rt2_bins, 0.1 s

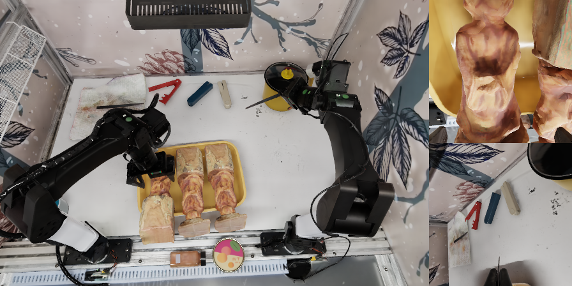R 402 -283 264, 70 43 -58, -19 -67 -72, 1. L 173 110 146, -22 -16 -96, 13 -98 14, 86. Camera -129 -45 883, 50 -3 -86, -4 -100 1

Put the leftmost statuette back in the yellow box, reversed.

0 128 128 128 128 128 128 255 129 118 132 132 121 128 16
